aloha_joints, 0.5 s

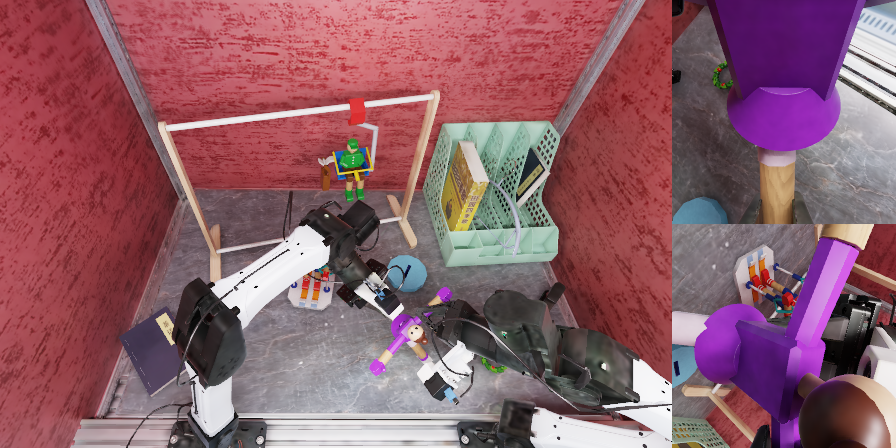R joints 62 44 59 -48 12 -106, 155 -98 301, 58 61 -54, 5 64 77, 14. L joints -42 105 99 -71 43 98, 204 -39 225, -35 -61 -71, -63 71 -31, 16. Camera -119 73 890, 63 -1 -77, 0 -100 2
[-0.740, 1.836, 1.731, -1.246, 0.751, 1.703, 0.18, 1.089, 0.776, 1.024, -0.830, 0.212, -1.848, 0.15]

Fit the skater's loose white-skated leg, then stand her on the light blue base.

[-0.742, 1.835, 1.729, -1.243, 0.743, 1.692, 0.28, 1.083, 0.770, 1.010, -0.811, 0.205, -1.852, 0.00]
